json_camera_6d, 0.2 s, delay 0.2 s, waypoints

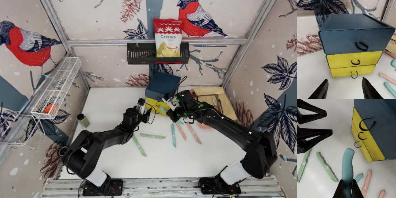R 116 81 819, -45 14 88, 73 -52 45, 16. L -13 55 873, 47 -49 73, 88 37 -31, 52. Camera 884, 0 -64 -77
{"right": {"position": [0.116, 0.081, 0.819], "rotation": [-0.523, -0.843, -0.128, 0.726, -0.519, 0.452], "gripper": 0.016}, "left": {"position": [-0.013, 0.055, 0.873], "rotation": [0.116, -0.788, -0.604, 0.877, 0.367, -0.310], "gripper": 0.052}}

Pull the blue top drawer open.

{"right": {"position": [0.126, 0.006, 0.791], "rotation": [-0.433, -0.889, -0.147, 0.790, -0.453, 0.413], "gripper": 0.000}, "left": {"position": [0.022, 0.051, 0.869], "rotation": [0.109, -0.814, -0.571, 0.902, 0.323, -0.288], "gripper": 0.052}}
